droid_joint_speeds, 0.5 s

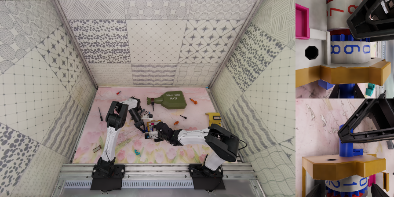R joints 57 95 41 9 9 -51, 246 14 45, 52 48 -71, 79 5 61, 66. L joints -20 135 95 -87 42 69, 254 90 35, -66 -48 -58, -64 -3 76, 18. Camera -128 62 882, 63 0 -77, 0 -100 0

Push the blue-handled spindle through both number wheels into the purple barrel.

[0.00, 0.00, 0.00, 0.00, 0.01, 0.00, 0.28, 0.01, 0.02, 0.00, -0.03, 0.03, 0.04, 0.64]
